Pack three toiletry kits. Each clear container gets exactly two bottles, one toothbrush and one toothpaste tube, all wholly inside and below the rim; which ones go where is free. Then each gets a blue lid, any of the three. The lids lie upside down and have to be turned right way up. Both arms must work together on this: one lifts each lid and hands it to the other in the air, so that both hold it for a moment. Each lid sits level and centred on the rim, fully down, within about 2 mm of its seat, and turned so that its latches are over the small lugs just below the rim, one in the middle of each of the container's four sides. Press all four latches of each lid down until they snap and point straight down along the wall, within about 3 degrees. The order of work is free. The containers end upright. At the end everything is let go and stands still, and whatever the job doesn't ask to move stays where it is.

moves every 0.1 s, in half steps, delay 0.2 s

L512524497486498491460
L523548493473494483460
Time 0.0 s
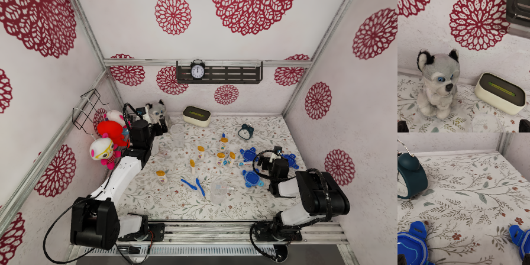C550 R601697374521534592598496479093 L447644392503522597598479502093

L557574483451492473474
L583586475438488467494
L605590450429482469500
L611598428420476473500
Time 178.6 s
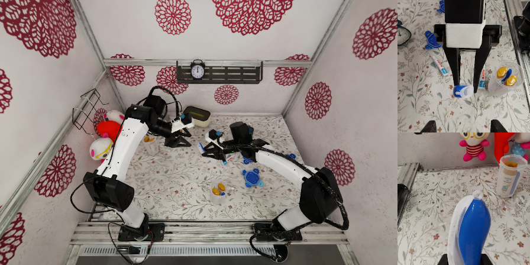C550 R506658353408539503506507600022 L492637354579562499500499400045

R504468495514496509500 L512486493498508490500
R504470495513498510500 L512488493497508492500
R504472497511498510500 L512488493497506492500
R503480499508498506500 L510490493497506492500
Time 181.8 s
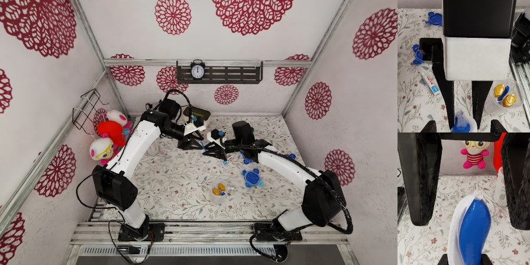C550 R507655352407535503504501600023 L505642354582556491493495400045

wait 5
L501498498500500500495
L501498498500500500495
L501498498500500500492
L498498499500500500492
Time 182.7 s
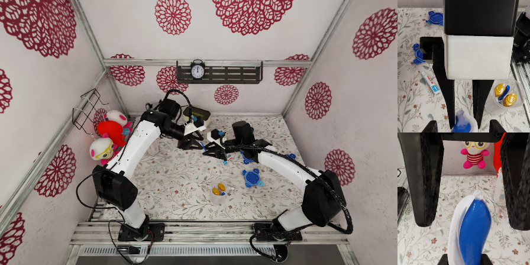C550 R507655352407535503504501600023 L505642354582557491493495400042

L498498499500500500492
L498498499500500500492
L498498499500500500492
L498498499500500500492
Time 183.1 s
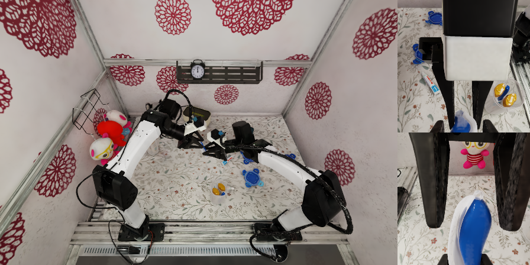C550 R507655352407535503504501600022 L505642354582557491493495400031

L498498499500500500492
L498498499500500500492
L500498500500500500492
L500498500498500499495
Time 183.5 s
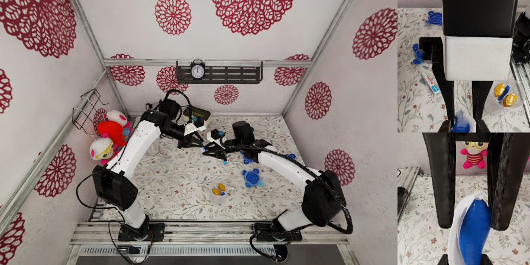C550 R507655353407535503504501600022 L505642354582557491493495400021

L500498500500500500495
L500498500500500500506
hold
hold
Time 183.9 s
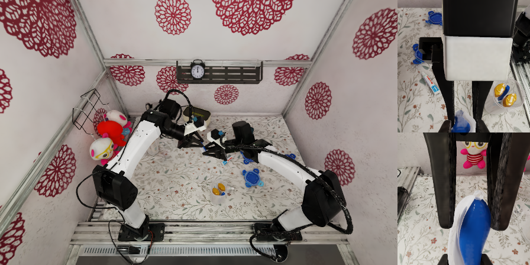C550 R507655353407535503504501600022 L505642354582557491493495400020

hold
R500500500500500500525
R500500500500500500525
R500502500500500500515
R499502497
R509504495496498498500 L500500504501498498500
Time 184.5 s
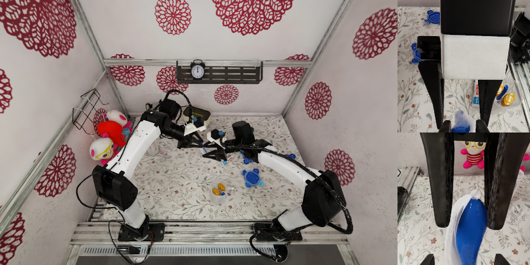C550 R507655353407535503504501600046 L505642353582557491493494400020

R517506492 L499502506500496500500
R541506493488506492500 L492506523498486508500
R560506490484514488500 L485512537495474515500
R598508484475536477500 L469514576494450528500
R626514482469558468500 L455516609490430535500
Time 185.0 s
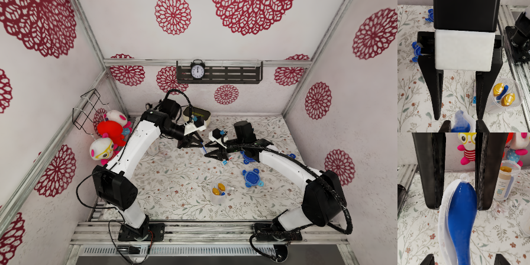C550 R511656354408538505507503600046 L505642354581558492496492400020

R660532474460584459500 L437512649491408538500
R683554469451604455500 L422516675489392537500
R695566466447616453500 L409522685490386531500
R702566465446622455500 L402520681493384525500
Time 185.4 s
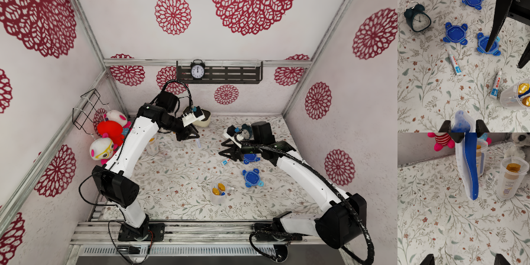C550 R526652354415547524531507595046 L500640364573567511521492403020

R700558466450622456500 L400530672495392520500
R698548465453622458500 L402536662498400514500
R672526468463606465500 L413554643497418512500
R649504470472590469500 L422564629496432509500
